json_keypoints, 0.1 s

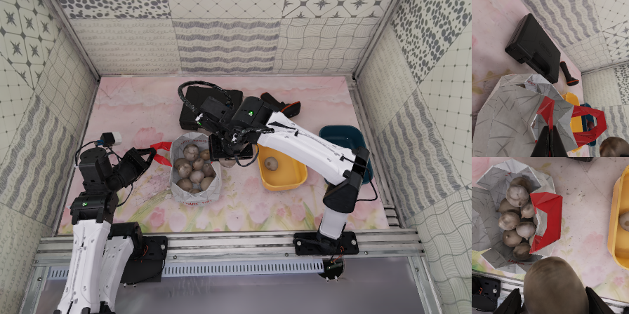R 201 10 250, 27 17 -95, 13 -98 -14, 59. L 229 230 217, 79 -48 -37, 4 -57 82, 4. Camera -188 4 925, 49 -3 -87, -3 -100 1
{"right": {"points": [169.0, -11.1, 363.7, 195.8, 48.5, 255.5, 206.2, -29.4, 244.3]}, "left": {"points": [133.5, 287.0, 261.7, 229.3, 222.8, 226.6, 228.3, 236.3, 207.2]}}

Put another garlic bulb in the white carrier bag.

{"right": {"points": [154.9, 66.1, 350.8, 195.7, 126.0, 248.0, 198.1, 52.1, 233.5]}, "left": {"points": [133.5, 287.2, 261.6, 229.3, 224.0, 225.1, 228.5, 235.5, 208.6]}}
